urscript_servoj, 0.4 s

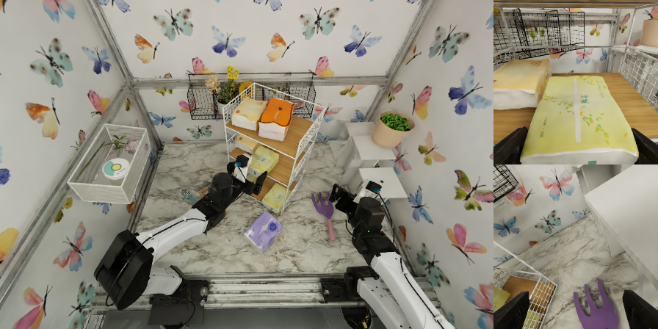R joints 3 39 22 -1 10 29, 296 -318 196, 94 -11 -32, -25 -88 -41, 89. L joints -40 78 45 28 -1 0, 352 34 278, 79 -60 -9, -61 -80 0, 89. Camera -118 60 878, 63 0 -77, -1 -100 -1
servoj([0.0573, 0.6786, 0.3754, -0.0248, 0.1699, 0.5130]) # right
rq_move(0) # right
servoj([-0.6905, 1.3590, 0.7811, 0.4845, -0.0236, -0.0086]) # left
rq_move(1) # left

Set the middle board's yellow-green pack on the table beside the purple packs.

servoj([-0.6947, 1.4109, 0.9546, 0.1764, -0.0335, -0.0194]) # left
rq_move(0) # left
